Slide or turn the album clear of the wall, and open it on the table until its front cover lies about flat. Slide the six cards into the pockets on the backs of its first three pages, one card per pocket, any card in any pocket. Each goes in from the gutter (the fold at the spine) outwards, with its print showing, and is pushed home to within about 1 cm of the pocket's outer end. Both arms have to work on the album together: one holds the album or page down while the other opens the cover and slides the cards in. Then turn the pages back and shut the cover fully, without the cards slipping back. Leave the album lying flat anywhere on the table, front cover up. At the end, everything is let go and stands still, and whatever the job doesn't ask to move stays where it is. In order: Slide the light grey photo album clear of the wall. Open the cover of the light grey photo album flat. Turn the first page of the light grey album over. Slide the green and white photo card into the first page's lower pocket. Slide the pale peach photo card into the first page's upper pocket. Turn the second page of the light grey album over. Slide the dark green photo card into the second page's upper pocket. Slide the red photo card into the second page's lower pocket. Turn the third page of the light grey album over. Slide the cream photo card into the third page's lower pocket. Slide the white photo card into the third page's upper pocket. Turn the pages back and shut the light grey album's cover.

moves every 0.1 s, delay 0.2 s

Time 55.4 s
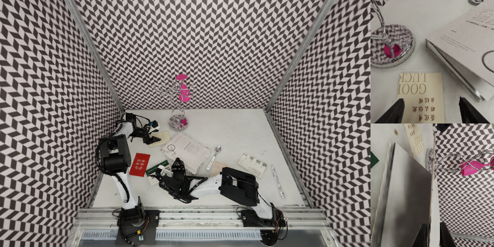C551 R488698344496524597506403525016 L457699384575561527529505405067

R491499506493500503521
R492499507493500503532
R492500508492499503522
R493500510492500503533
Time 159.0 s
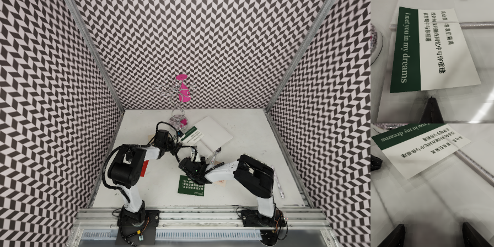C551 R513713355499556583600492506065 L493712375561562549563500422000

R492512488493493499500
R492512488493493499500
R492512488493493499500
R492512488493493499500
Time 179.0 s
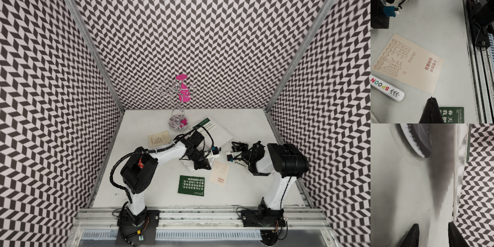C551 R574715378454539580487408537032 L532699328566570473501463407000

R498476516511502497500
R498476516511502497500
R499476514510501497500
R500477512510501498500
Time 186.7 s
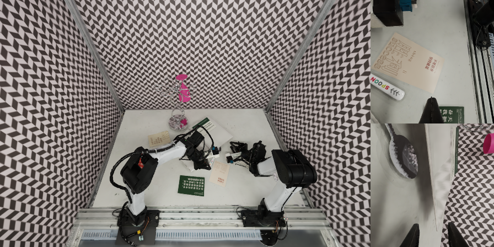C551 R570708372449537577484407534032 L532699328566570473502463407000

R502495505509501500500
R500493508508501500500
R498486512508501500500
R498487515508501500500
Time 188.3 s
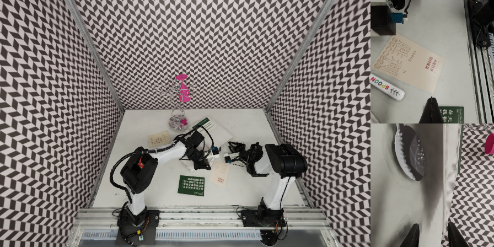C551 R568712376448534579483406529032 L532699328566570473502463407000

R503490505504502501500
R502491503503501500500
R501493502
R500495501
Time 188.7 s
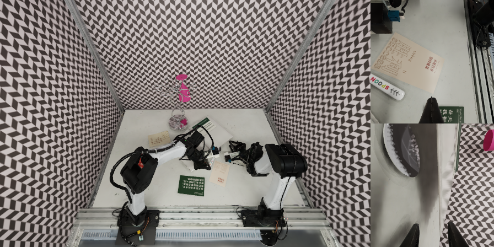C551 R569710377450532580484405528032 L532699328566570473502463407000

R500496501
R500497501
hold
hold
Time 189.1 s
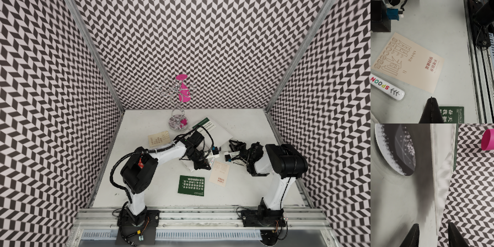C551 R569709378450531581484405527032 L532699328566570473502463407000

hold
R500503499
R500503499
R500503499
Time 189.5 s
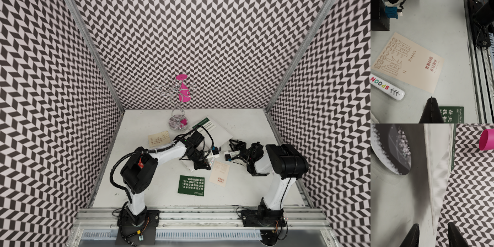C551 R569708378450531581484405526032 L532699328566570473502463407000

R499503499
R499502499
R499502499
hold
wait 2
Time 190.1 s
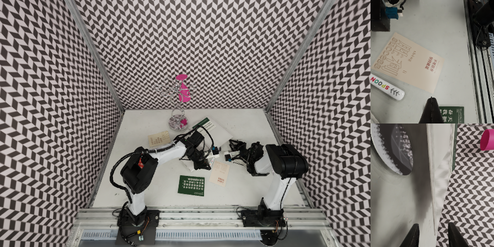C551 R569709378450531581484405526032 L532699328566570473502463407000

R497501504
R494501509
R493501512
R492504511
R494509508497502501500
R497511504496502501500
R498510504497502501500
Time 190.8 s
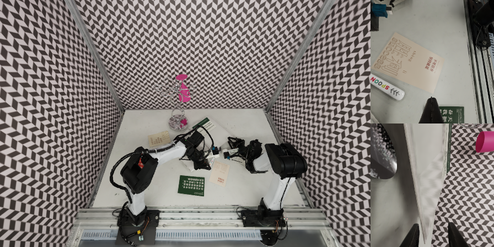C551 R567706382449529581483404523032 L532699328566570473502463407000

R498509506497502501500
R496508508497502501500
R496508507497502501500
R498508504497502501500
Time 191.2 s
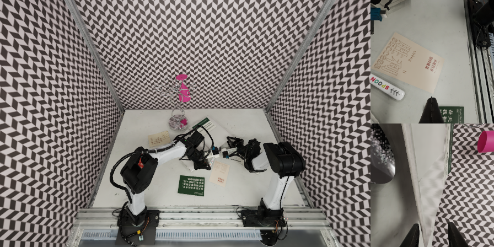C551 R566707383449529581483404524032 L532699328566570473502463407000

R500509502497502501500
R500509501497502501474
R500509501497501501474
R500506501498501501489
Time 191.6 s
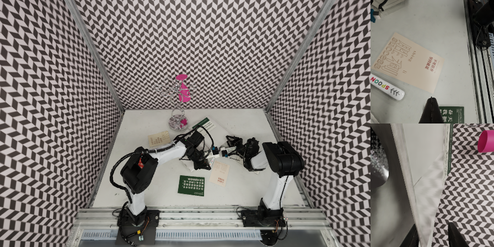C551 R565707385450530581483404524025 L532699328566570473502463407000

R499503501
R500502501
hold
hold
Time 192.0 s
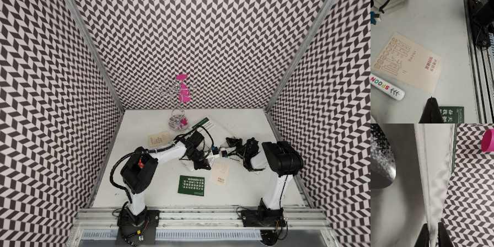C551 R565709385450531581483405526009 L532699328566570473502463407000

hold
hold
hold
R495500503499497501500
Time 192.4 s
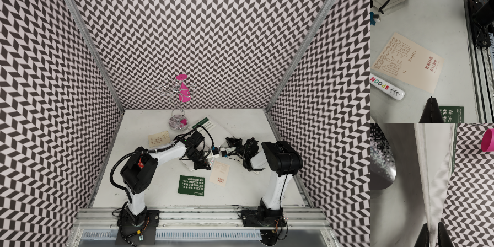C551 R565709385450531581483405526009 L532699328566570473502463407000

R490500507500494501500
R486500510500492500500
R483501509499490500500
R481501506499488500500
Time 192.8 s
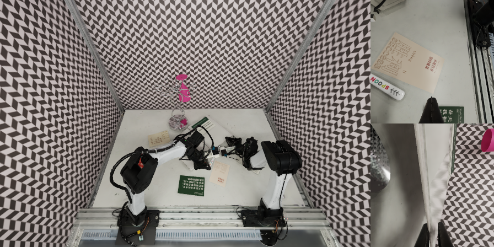C551 R564709387449530581483405525009 L532699328566570473502463407000

R480502504498486500500
R483503499498488500500
R482504497498488500500
R482505495498488500500
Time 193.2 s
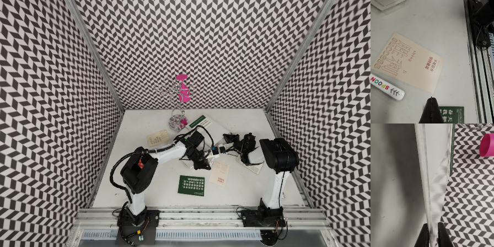C551 R561708392445529578482404524009 L532699328566570473502463407000

R480505496498487500500
R482505494498488499500
R482505493498488499500
R481506492498488499500
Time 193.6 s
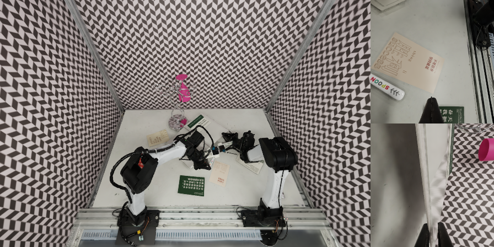C551 R559708394441529576481404522009 L532699328566570473502463407000

R480506493498488500500
R479506493498487500500
R481505492498489500500
R484505491498490499500
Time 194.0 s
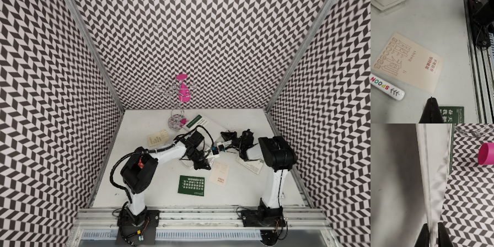C551 R557708395439529573481404522009 L532699328566570473502463407000

R487506489497491499500
R489506490497492499500
R490506489497492499500
R490506489498492500500
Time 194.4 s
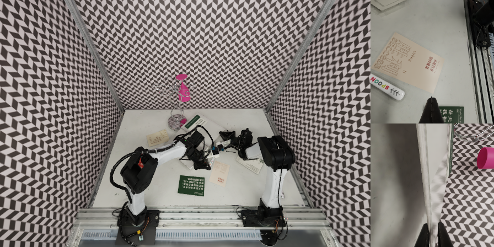C551 R555708396437529572480404521009 L532699328566570473502463407000

R491506489498493500500
R492505490498494500500
R495505493498496500500
R498504495
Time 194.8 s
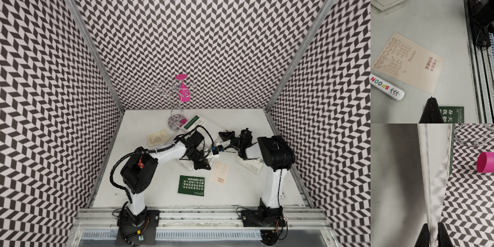C551 R554708395434529569479404520009 L532699328566570473502463407000

R500504497
R501503499
R502503499
R502503499
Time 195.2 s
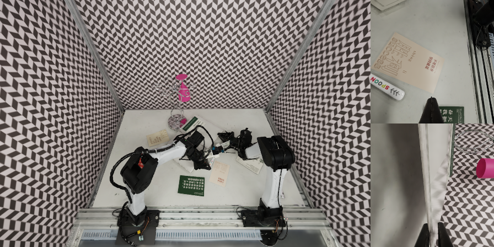C551 R552708393431530566478405520009 L532699328566570473502463407000

R502503499
R502502500
R502501501
hold
hold
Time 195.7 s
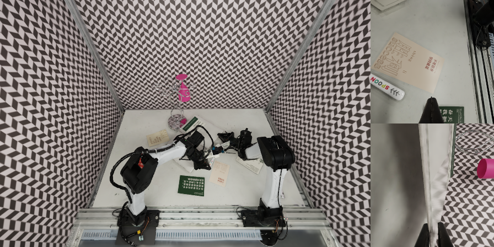C551 R552709393431530566478405521009 L532699328566570473502463407000

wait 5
R503500499500500500500
R504500497500499500500
R505500495500497500500
R504500493500496500500
R503499494501496500500
R502498495501497499500
R500496497502497499500
R500496498502498499500
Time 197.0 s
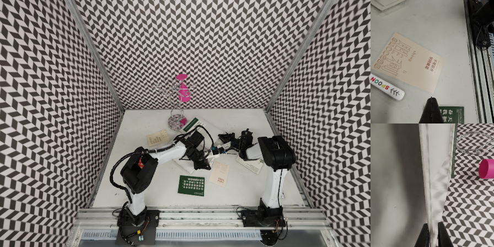C551 R553710391430531564479405523009 L532699328566570473502463407000

R500496498502498499500
R500496498502498499500
R500496498
R500496498
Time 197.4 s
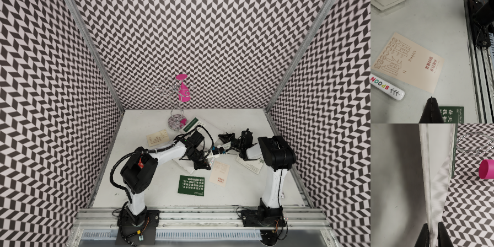C551 R553710391430531564478405522009 L532699328566570473502463407000

R500496499
R499496500
R499496500
R500496500
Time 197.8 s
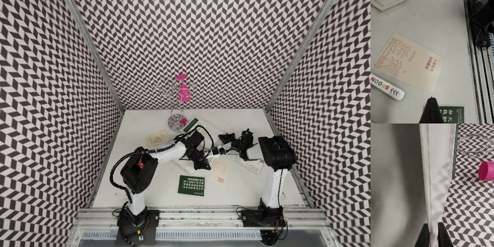C551 R553710391429531563477405522009 L532699328566570473502463407000

R500497501
R500497501
R500497501
R500497501
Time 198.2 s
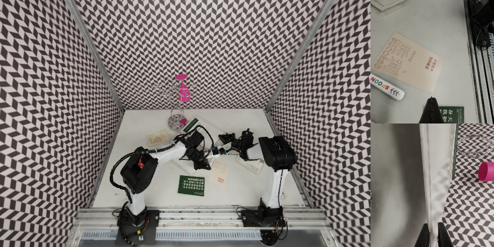C551 R553710390429531563477405521009 L532699328566570473502463407000

R499497501
R500497501
R500497501
R500498501
R500498501
R500497501501500500533
R500497501501500500533
R501498503501501500519
R502499504
R503499505502502499500
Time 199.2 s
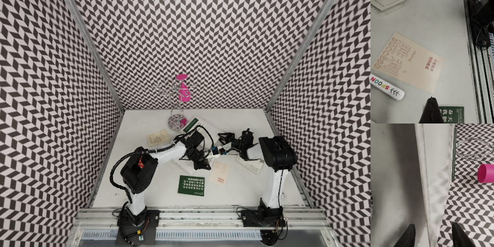C551 R553709390427531561478405522041 L532699328566570473502463407000

R503499505502502499500
R504497503502502499500 L500501500505505495500
R505494502502502499500 L500502500509510491500
R510492497502502499500 L500505500513514487500
R515490492 L502504502516516483500
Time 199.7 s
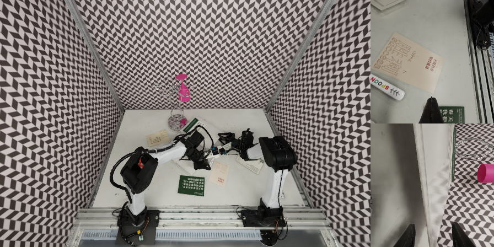C551 R553709390427531562478405522041 L532700328566570473500464407000

R523490484 L503505503518518481500
R527490478 L504505503519519480500
R519484481497504504500 L505506504519519480500
R508477487495508509500 L505510503519519480500
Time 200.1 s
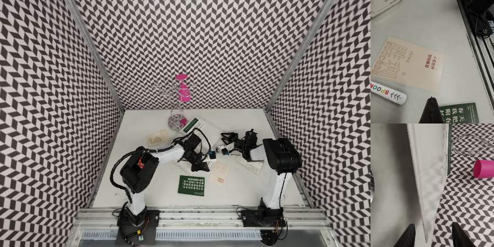C551 R558706387430530564479405521041 L530703328570566472485476404000

R500474490492512514500 L504515502514515485500
R499474492490516516500 L504517501509510489500
R500475491490518517500 L504510501506506492500
R502475491490520518500 L503504501504504494500
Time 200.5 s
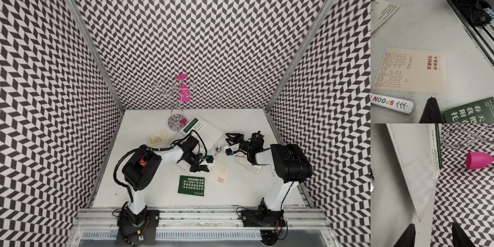C551 R562698382433527569488404527041 L531707328574560470468493405000

R504478489490521518500 L503499501503503495500
R505479488490521518500 L502499501501502496500
R506482485490522518500 L502500500501502497500
R507486483489522518500 L501500500500502497500
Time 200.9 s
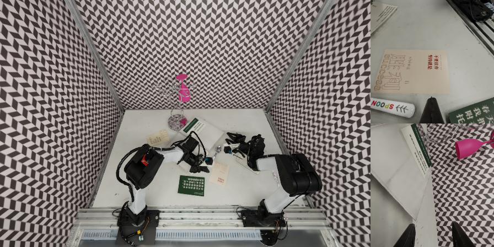C551 R560690377440524577509407535041 L531709328576558470465497406000

R507492480488522518500
R508496480487523518500
R509500478486523518500
R510503477486524518500
